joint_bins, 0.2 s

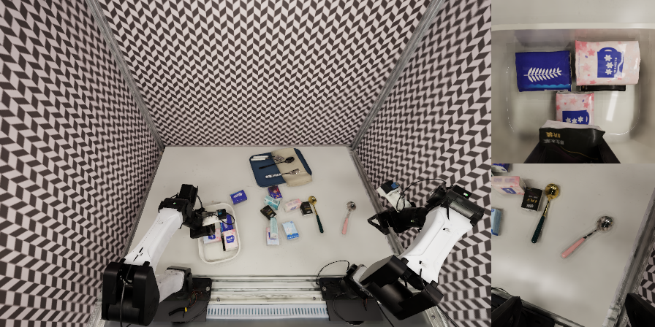R joints -51 67 75 -89 -29 -71, 183 -395 233, 44 20 -88, 38 -92 -2, 89. L joints -6 68 45 -59 22 70, 196 218 96, 8 -39 -92, -98 -20 0, 34. Camera -113 69 885, 63 0 -77, 0 -100 -1

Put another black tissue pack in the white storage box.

128 128 128 128 128 128 255 128 129 127 130 128 128 67
